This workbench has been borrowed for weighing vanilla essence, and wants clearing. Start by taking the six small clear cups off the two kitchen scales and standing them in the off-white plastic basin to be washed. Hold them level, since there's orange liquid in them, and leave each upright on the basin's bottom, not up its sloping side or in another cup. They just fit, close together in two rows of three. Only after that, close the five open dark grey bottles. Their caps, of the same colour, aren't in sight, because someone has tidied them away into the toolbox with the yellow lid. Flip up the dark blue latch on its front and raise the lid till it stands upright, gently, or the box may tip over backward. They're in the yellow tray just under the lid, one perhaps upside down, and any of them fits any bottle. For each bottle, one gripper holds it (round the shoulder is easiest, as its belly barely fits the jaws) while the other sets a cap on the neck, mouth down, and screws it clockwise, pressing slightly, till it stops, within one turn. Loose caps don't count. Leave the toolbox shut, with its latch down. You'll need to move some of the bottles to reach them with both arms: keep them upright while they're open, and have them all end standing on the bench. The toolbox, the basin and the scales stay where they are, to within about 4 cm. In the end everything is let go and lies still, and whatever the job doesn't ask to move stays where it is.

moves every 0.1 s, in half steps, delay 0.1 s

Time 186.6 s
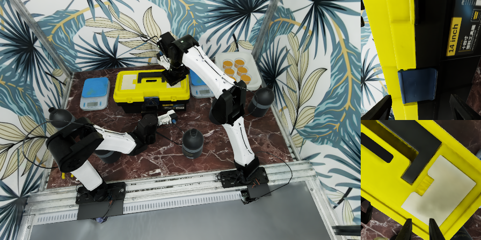C559 R489664397482596523578500563020 L463680379497520598502598480074

R502492498
R502492498
R500490498
R500490498
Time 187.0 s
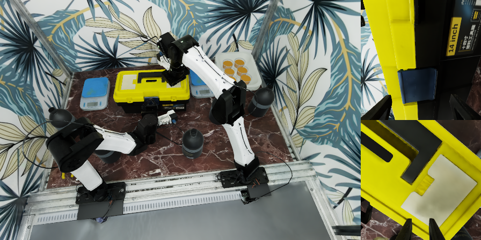C559 R489664397482596523578500563020 L463680379497520598502598480074

R500500502 L499500510
R497510508 L496500518
R497520510 L497500522
R494520513 L499496522
R494520513 L503490521
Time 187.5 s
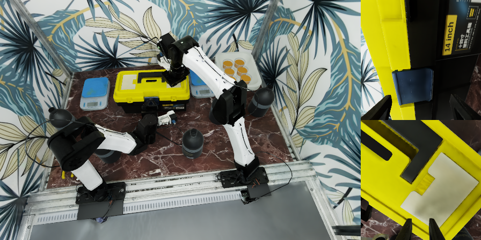C559 R489666396483596522578499563020 L463682380496521598500598479074

R496514512 L505484521
R499516510 L507482521503502494500
R499514510 L507482523503502494500
R499516510 L507482521503502494500
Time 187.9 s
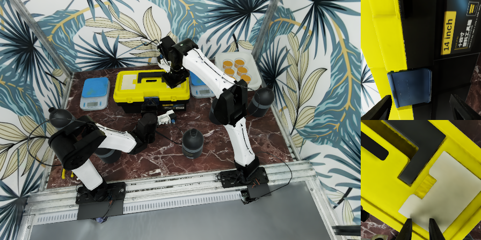C559 R489667397482596523578499563020 L462682381496522598500598478074

R499516510 L508486517
R499516510 L508488513
R499516508 L506488513
R499516508 L506486513
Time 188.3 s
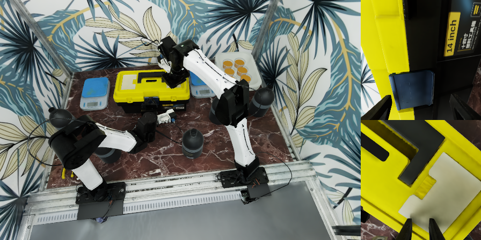C559 R489667397481595524578499563020 L462682382496521598501598479074

R501516508 L506486513
R501516506 L505488511
R499516504 L503496504
R500516502
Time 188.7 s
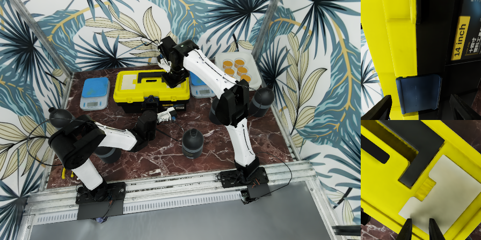C559 R488667397481595525578499563020 L463680383497520598503598480074

R500516500
R502516498
R502516498
R502516498
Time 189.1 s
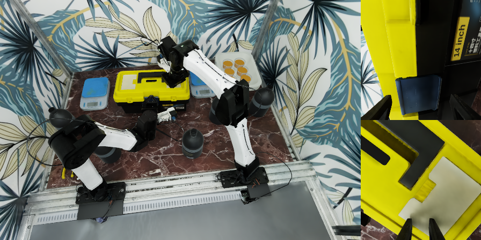C559 R488667398480595525578499563020 L463680383498521598502598479074

R502514498
R502514498
R502514498
R502514498
R502514498
R502514498 L499500506
R502514498 L498500512
R502514498 L498500516
R502514498 L498500516
R502514498 L500500512
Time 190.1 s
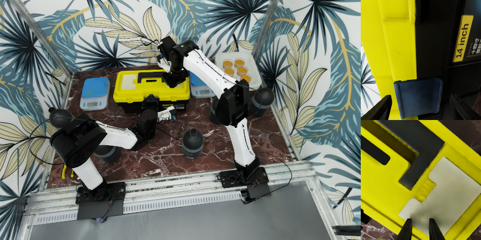C559 R488667398480595525578499563020 L463680385497521598502598479074

R502514498 L501500508
R502514498 L501498508
R502514498 L499498508
R502514498494502497500 L499498506
R502514498494502497500 L499498506
R503514496494502497500 L499498506
R503514496 L499498506
R503514496494502497500 L499498506
R503514496494500497500
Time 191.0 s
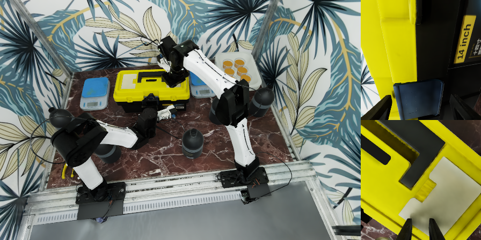C559 R488667398480594526578499563020 L463680386497521598503598479074

R503512496
R503512496
R501512494
R503512494
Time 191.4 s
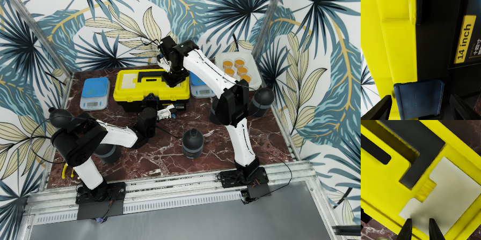C559 R488667398480594526578499563020 L463680387497521598502598479074

R503512494
R503512494
R501512494 L500500502
R503512494 L499500504
R503512494 L499500504
R503512494 L499500506
R501512494 L499500506
R501512492494500497500 L497500504
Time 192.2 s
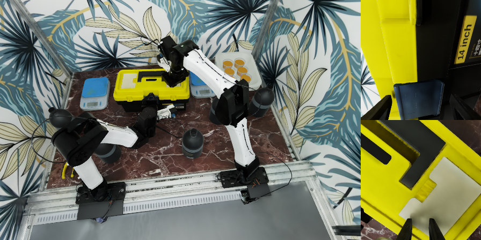C559 R488667399480594526578499563020 L463680387497520598502598480074

R501512492494500497500 L497500504
R503512490494500497500
R503512490494500497500
R503512490495500495500
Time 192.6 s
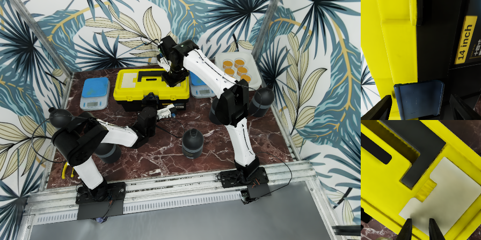C559 R488667399480594527578499563020 L463680388497520598502598480074

R503512490495500495500
R503512490495500495500
R503512490495500495500
R503512490494500497500
R503512490494500497500
R503512490494500497500
R503512490495500495500
R503512490494500497500
R503512490494500497500
R503512490494500497500
R503512490495500495500 L500500502504498501492
R504512488495500495500 L500502502506498501492
R504512488494500497500 L500504502504500503495
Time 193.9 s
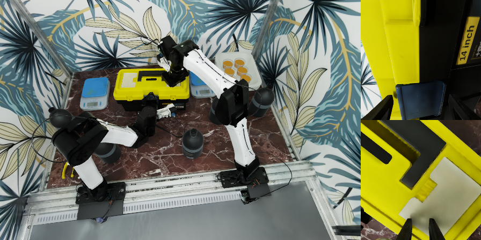C559 R488667399480594527578499563020 L463680388497519598504598481067

R504512488492500497500 L500506498
R504512488492500497500 L498504498
R504512486492500497500 L499506496
R504512486492500497500 L499504496
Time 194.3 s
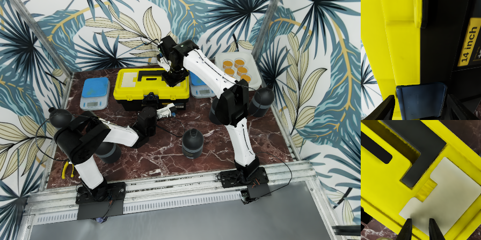C559 R488667399480594527578499562020 L463680389497518598503598482066

R504512486492500497500 L499504496
R504512486492500497500 L499506496
R504512486492500497500 L499504496
R504512486492500497500 L498504498
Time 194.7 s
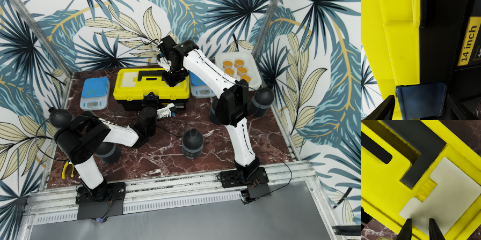C559 R488667399480594527578499562020 L463680389497518598502598482066

R504512486492500497500 L498506498
R504512486492500497500 L499504496
R504512486492500497500 L499504496
R504512486492500497500 L500504498
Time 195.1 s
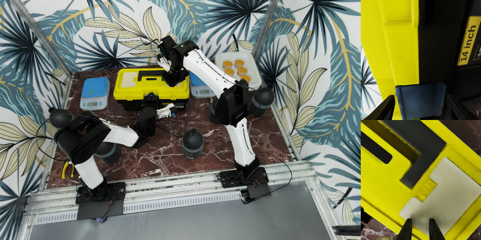C559 R488667399480594527578499562020 L463680389497518598502598482066

R504512486492500497500
R504512486492500497500
R504512486492500497500
R504512486492500497500
R504512486492500497500
R504512486492500497500
R504512486492500497500 L502500498500500498476
R504512486492500497500 L502500498500500498476
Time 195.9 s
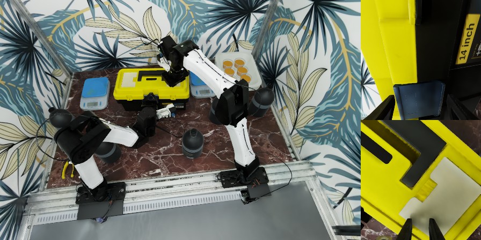C559 R488667399480594527578499562020 L463680389497518598502598482058

R504512486492500497500 L502500498500500500485
R504512486492500497500 L500500498500500498485
R504512486492500497500 L500500500500500498485
R504512486492500497500 L500506500
R504512486492500497500 L500512500
R504512486492500497500 L500514500
R504512486492500497500 L500514500
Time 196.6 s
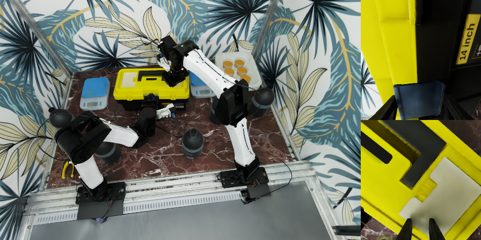C559 R488667399480594527578499562020 L463680389496517598502598483058

R504512486492500497500 L500514498
R504512486492500497500 L500514498
R504512486492500497500 L500514498
R504512486492500497500 L500514498
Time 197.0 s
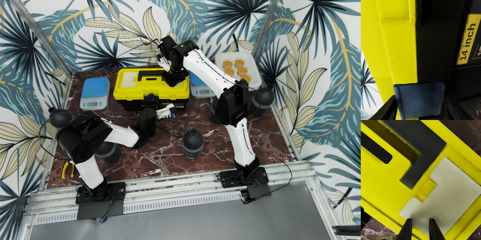C559 R488667399480594527578499562020 L463680389496517599502599483058

R504512486492500497500 L500514498
R504512486492500497500 L500514498
R504512486492500497500 L500514498
R504512486492500497500 L500514498
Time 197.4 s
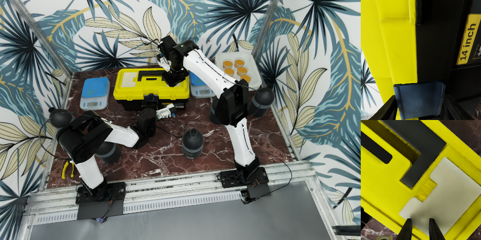C559 R488667399480594527578499562020 L463680389496516599502599484058

R504512486492500497500 L500514498
R504512486492500497500 L500514498
R504512486492500497500 L500514498
R504512488492500497500 L500514498
R504512486492500497500 L501516496490502499490
R504512486492500497500 L501520492484504498490
R504512486492500497500 L501518492478504499490
R504512486492500497500 L501518490472502498490
R504512486492500497500 L502518488468502498490
R504512486492500497500 L502520488464502497490
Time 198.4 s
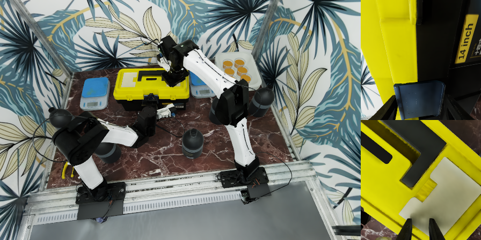C559 R488667399480594527578499562020 L463680388496521598502598479058

R504512486492500497500 L502520486460504499490
R504512486492500497500 L502520486456504498490
R504512486492500497500 L502518482452504498490
R504512486492500497500 L502514482448506497490
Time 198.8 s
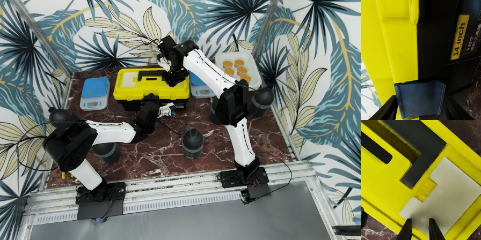C559 R488667400480594527578499562020 L463680387495536593502593464058

R504512486492500497500 L503510478442506496490
R502512484492498497500 L501506476438506494490
R502512484493498495500 L501504474436506494490
R504512482491498495500 L500500472438506494490
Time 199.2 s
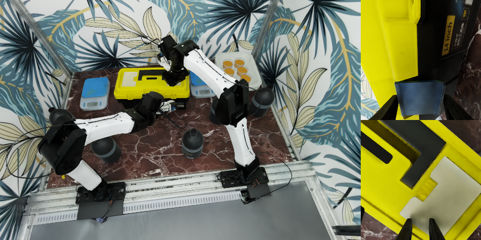C559 R488667401480594528579498562020 L463679386495557582503582443056

R504512482490498497500 L499504474454506494486
R505512480490498497500 L499508480470504496490
R505512480490498497500 L498510482482502496490
R505512480490498497500 L498510484484502496490
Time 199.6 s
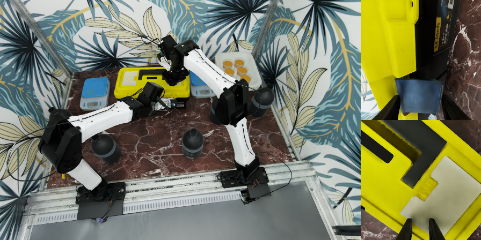C559 R488667401480594528579498562020 L463678385497568573503574432053

R505512480490498497500 L498510484486502496490
R505512480490498497500 L500508486486502496490
R505512480490498497500 L498508486488502496490
R505512480490498497500 L498508486490500497490
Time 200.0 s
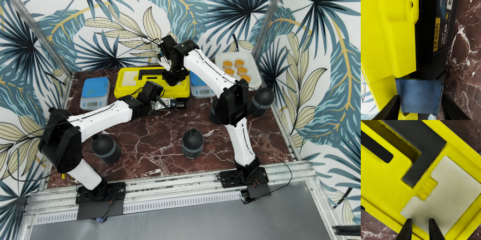C559 R488667401480594528579498562020 L463678385498569572503572431053

R505512480490498497500 L500510486492500499490
R505512480490498497500 L500510488494500499490
R505512480490500497500 L498510488494500499490
R505512480490500497500 L498508488
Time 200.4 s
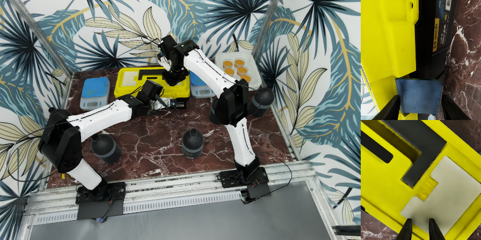C559 R488667401480594528579498562020 L463678385499570571503571430053

R505512480490498497500 L498510488
R505512480490498497500 L498508488
R505512480490498497500 L497510490
R505512480490498497500 L497508490
R505512480490498497500 L497510490
R505512480490498497500 L497508490
R505512480490498497500 L497508490
R505512480490498497500 L495510489494498499528
R505512480490498497500 L495510489494498499528
R505512480490498497500 L495506493497502504519
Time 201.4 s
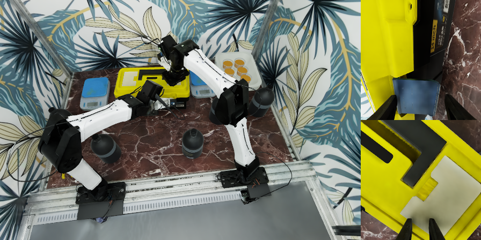C559 R488667401480594528579498562020 L464680383500574567507567426079

R505512480490498497500 L495494507507504507500
R505512480490498497500 L495494507507504509500
R505512480490498497500 L495494507507504509500
R505512480490498497500 L495494507507504509500
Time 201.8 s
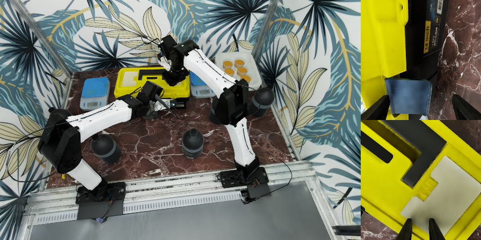C559 R488667401480594528579498562020 L464680383501574567506567426080

R505512480490498497500 L496488514509502507500
R505512480490498497500 L500484518511502506500
R505512480490498497500 L503472504510500503500
R505512480490500497500 L507462491508500501500
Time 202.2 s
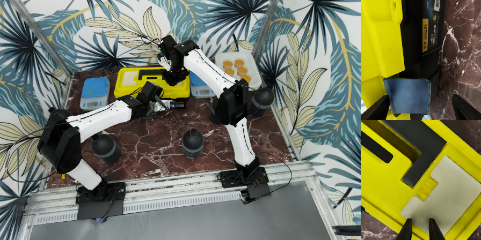C559 R488667401480594528579498562020 L463680383500573568502568427080

R505512480490500497500 L504452482508498499500
R505512480490498497500 L505440474508498497500
R501484490499498504500 L505446480509466465500
R500456500509498511500 L506448503515430433500
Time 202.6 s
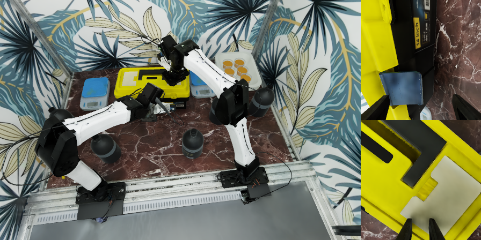C559 R488667401480594528579498562020 L463678377499576565501565424080

R500426498520498519500 L504454517518408412500
R501398492529498528500 L507454523519398404500
R499388490531498528500 L509452527519412416500
R521384481536502531500 L509452527521414416500
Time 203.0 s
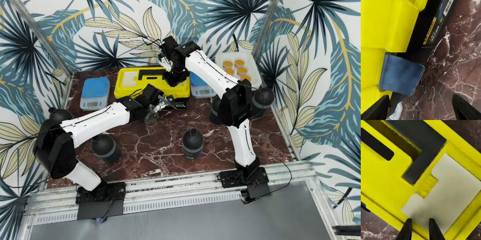C559 R489666399478593530579499562020 L462678376497577564552556436080

R540386473544506534500 L510450530521412414500
R546386476548508534500 L512450530523418420500
R546376486555510539500 L514450530521414416500
R543376498559512542500 L514448530522410412500
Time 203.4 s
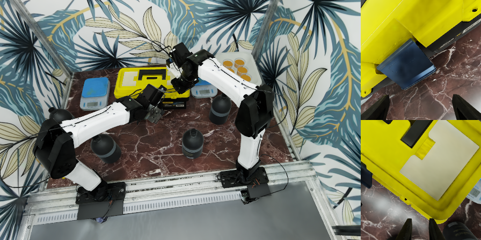C559 R499665389474590535579499561020 L461678376497577564587534463080

R538386501555512539500 L514448530523418418500
R542378499559514540500 L514452532530442437500
R547376498561514540500 L514454532540464459500
R545382496558514538500 L512456532544478473500
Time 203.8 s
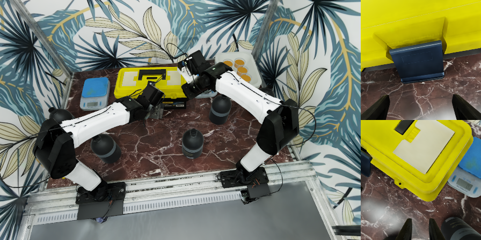C559 R507664384469584545582499558020 L461678376497576565599512491080

R549378494560514538500 L512452534549486478500
R551376493562514538500 L515444540555488479500
R549386492558514536500 L515440542553490481500
R554382487558514536500 L517436543555490483500
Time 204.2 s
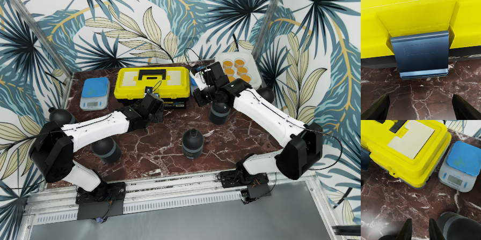C559 R518661377464573559585499553020 L460683375497568573600508496080

R554382487560514536500 L517434543557492483500
R554388485556514534500 L513434538555492483500
R533392496549508529500 L513434538559492483500
R509396507541504524500 L513430538563492482500
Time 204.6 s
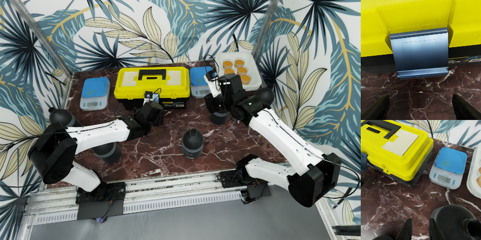C559 R527657372463561570588500547020 L460685376498558582600508497080

R498408514534502519500 L513432536567492481500
R496414512532502516500 L513434536567490481500
R497414510532502516500 L513436536567490481500
R497412510532502516500 L514438534567490481500
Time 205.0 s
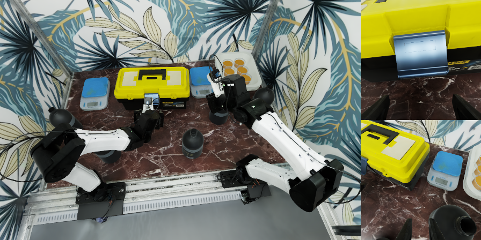C559 R527656373463559571589500546020 L461686376500540592600508497080

R499418510530502516500 L510436530567490479500
R499432510524502513500 L509430527570492477500
R497450510517502510500 L506422533558492475500
R497470508509500505500 L503416539546490474500
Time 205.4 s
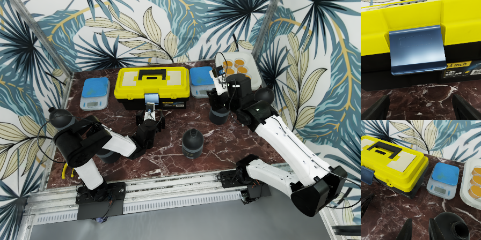C559 R527648374459549577589500546020 L461690378501522597599510497080

R499484504 L501412540538490475500
R500494502 L502426534529490478500
L502442534522492483500
L504450533518494484500
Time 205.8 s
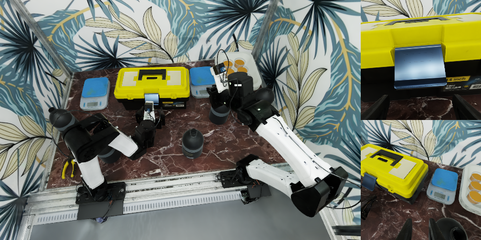C559 R526646375459546579589501546020 L461684380501514599600505499080

R502504500 L504454535518494484500
R502506498 L506456533518496484500
R500506498 L508460531516496486500
R500506498 L507458527516496486500
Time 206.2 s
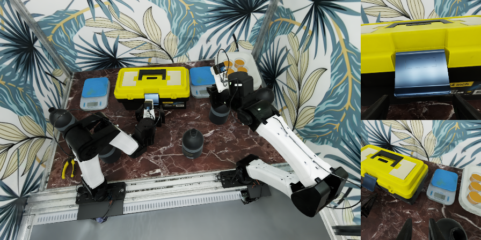C559 R526645375459546579589501546020 L461684382500514599600505499080

R500506498 L507454525518496486500
R500506498 L507458521516496486500
R500506498 L508458519516496486500
R500506498 L506458519516496486500
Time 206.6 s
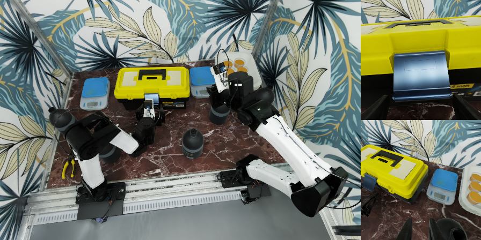C559 R526645375459546579589501546020 L461684383500513599600505499080

R500506498 L506456519516496486500
R500506498 L504460517516496488500
R500504500 L501470510511496489500
L499484504507496493500
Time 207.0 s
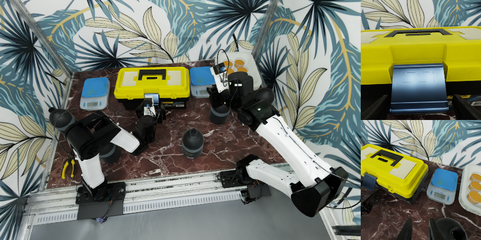C559 R527646374459546578589500546020 L462680385500508600600500500080

L496492501504496497500
L498496502
L498500500
hold
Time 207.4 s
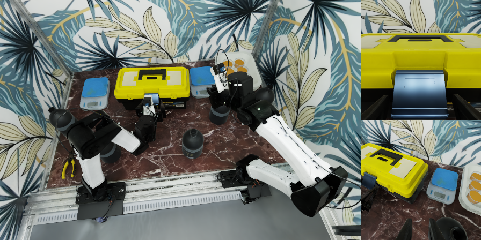C559 R526646374459547578589500546020 L462679386498506600600498502080

hold
hold
hold
L502502500498502502495
L502502500498502502495
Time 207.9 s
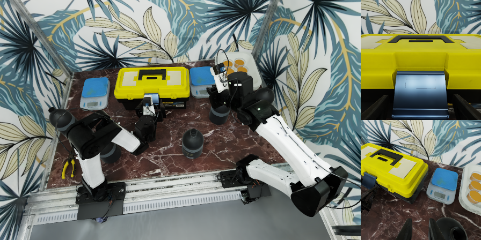C559 R526646374459547578589500546020 L462679386498506600600498502078

L502502500498502502493
L502502500498502502493
L502502500500502500493
L500500500500500500493
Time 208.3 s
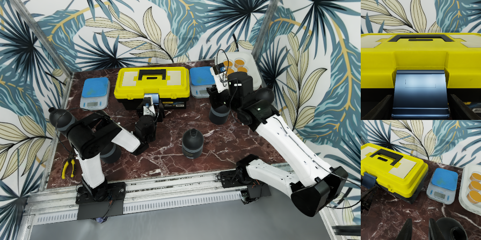C559 R526646374459547578589500546020 L462679386498506600600499502068

L500498500500500500493
L500498500500500500493
L500498500500500500493
L500498500500500500493
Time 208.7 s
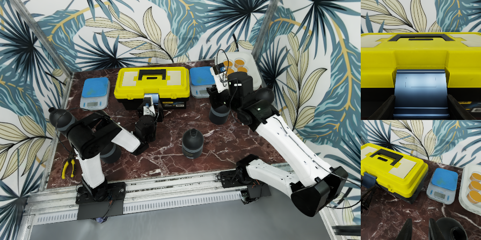C559 R526646374459547578589500546020 L461679386498507600600499502060

L502498500500500500493
L502498498500500500495
L500498500500500500506
L502482498
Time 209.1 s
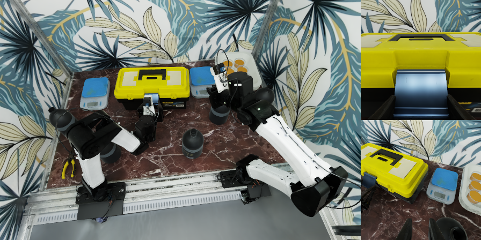C559 R526646374459547578589500546020 L461679386498507600600499502060

L503468496500502500500
L502440500
L499416504
L500390512
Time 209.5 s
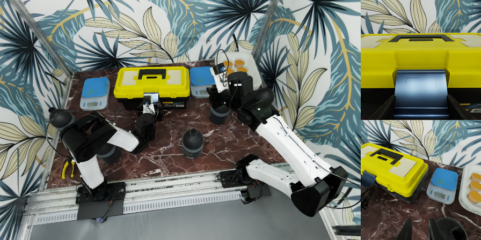C559 R526646374459547578589500546020 L461676386498509600600499502060

L500376518
L500372530
L501370538
L501370555506502501500
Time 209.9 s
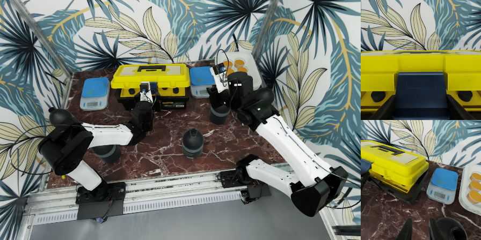C559 R526646374459547578589500546020 L461658391498509600600499502060

L499372566506502499500
L500378579506502499500
L501382587508502499500
L502402589504502501500
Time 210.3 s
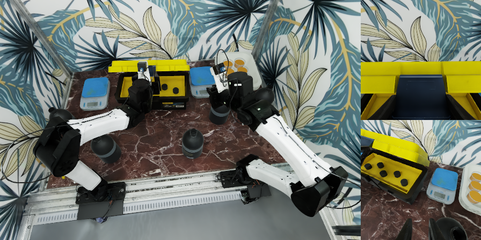C559 R526646374459547578589500546020 L461643403498511599600499502060

L503416587498502500500
L503430569498502498500
L503442571496502497500
L503450573496502497500
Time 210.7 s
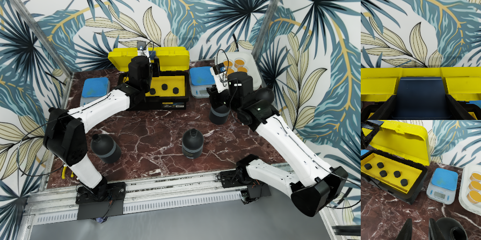C559 R526646374459547578589500546020 L461637416498518598600499502060

L502456561498502498500
L503464555498502498500
L504470547498502498500
L503470551
